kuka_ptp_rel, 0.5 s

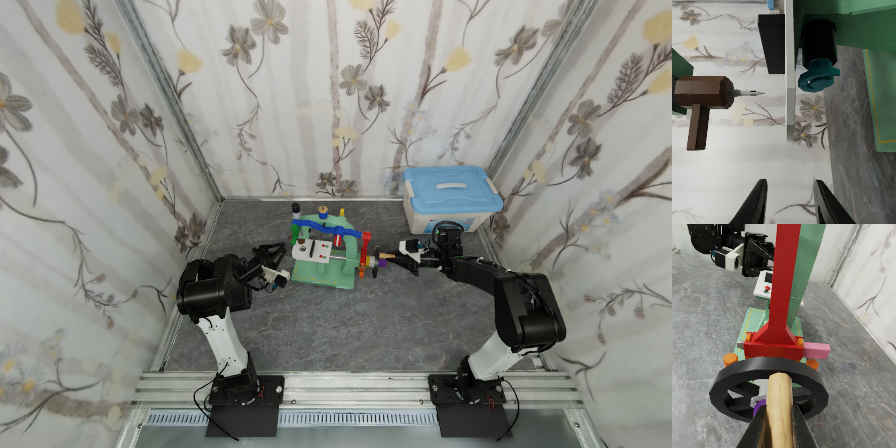R joints 6 96 48 6 -67 -54, 345 -118 150, 21 94 -26, 96 -15 25, 16. L joints 12 113 31 82 60 90, 393 241 127, 67 -74 -1, -1 1 -100, 32. Camera -126 60 897, 63 0 -78, 0 -100 0

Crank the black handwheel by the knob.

R: PTP_REL {A1 0.04, A2 -0.10, A3 -0.22, A4 -0.19, A5 0.08, A6 -0.19}
R: GRIP(4.8)
